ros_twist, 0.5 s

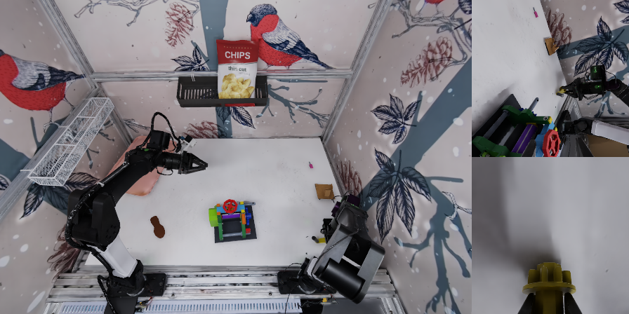R 144 -426 36, -1 -8 -100, -100 6 1, 19. L 363 70 244, 6 -93 -37, -33 -37 87, 31. Camera -127 -58 881, 64 0 -77, -1 -100 -1

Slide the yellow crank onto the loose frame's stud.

right_twist: {linear: {x: 0.033, y: 0.034, z: 0.068}, angular: {x: 0.21, y: 0.01, z: 0.60}}
right_gripper: {position: 0.000}
left_twist: {linear: {x: 0.000, y: 0.000, z: 0.000}, angular: {x: 0.00, y: 0.00, z: 0.00}}
left_gripper: {position: 0.030}
